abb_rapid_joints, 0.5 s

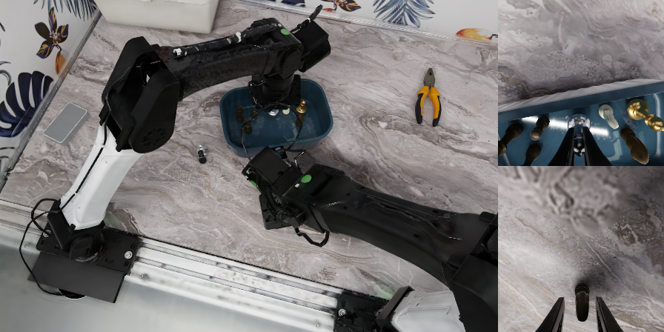R joints 61 89 48 -37 8 34, 163 -63 37, 21 10 -97, 44 -90 0, 31. L joints -41 136 117 -63 -10 -53, 402 11 47, 21 5 -98, 24 -97 0, 10. Camera -49 -50 722, 39 11 -92, 25 -97 -1
T_ROB_R: MoveAbsJ [60.9,89.2,48.4,-37.4,8.2,33.9], vmax, fine, tool0;
T_ROB_R: g_MoveTo 30.7;
T_ROB_L: MoveAbsJ [-40.6,136.0,117.2,-62.9,-10.4,-53.2], vmax, fine, tool0;
T_ROB_L: g_MoveTo 10.5;

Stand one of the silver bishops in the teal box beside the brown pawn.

T_ROB_R: MoveAbsJ [60.7,90.5,46.7,-34.8,8.1,33.8], vmax, fine, tool0;
T_ROB_R: g_MoveTo 32.1;
T_ROB_L: MoveAbsJ [-40.3,136.5,116.5,-62.0,-11.2,-53.5], vmax, fine, tool0;
T_ROB_L: g_MoveTo 0.0;
